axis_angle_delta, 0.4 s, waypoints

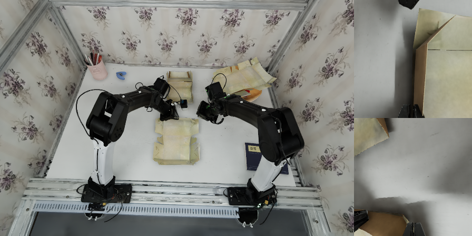R 366 -96 51, 29 38 -88, -26 -85 -46, 0. L 363 18 32, -2 -61 -79, -100 1 1, 2. Camera -118 15 832, 51 0 -86, 2 -100 1

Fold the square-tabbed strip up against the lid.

right position: 0.0 0.6 1.0; rotation: 0.89 -0.23 0.38 2.1
left position: 0.0 0.0 0.0; gripper: 0.0
